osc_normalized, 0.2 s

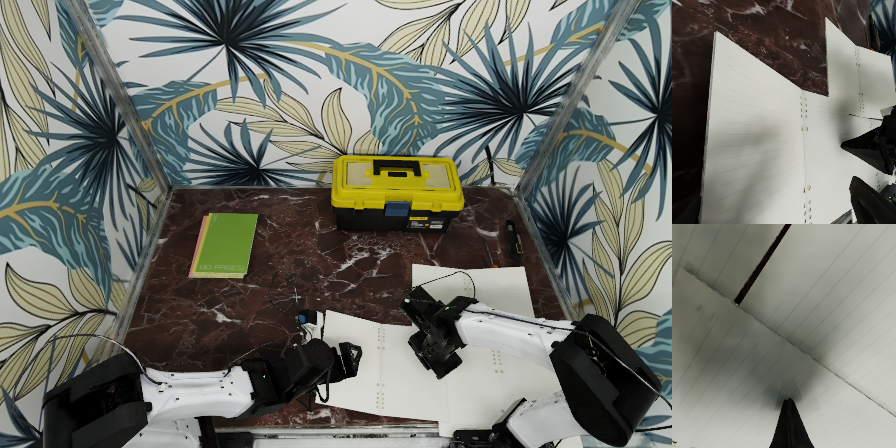R 173 -175 18, 1 1 -100, -85 -52 -1, 0. L 174 25 74, 52 -57 -64, -8 -77 63, 95. Camera -116 48 897, 62 -2 -78, -1 -100 1

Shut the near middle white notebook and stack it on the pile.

[-0.003, 0.000, -0.005, 0.000, 0.000, 0.000, 1.00, -0.003, -0.004, -0.005, 0.011, -0.001, -0.003, -1.00]
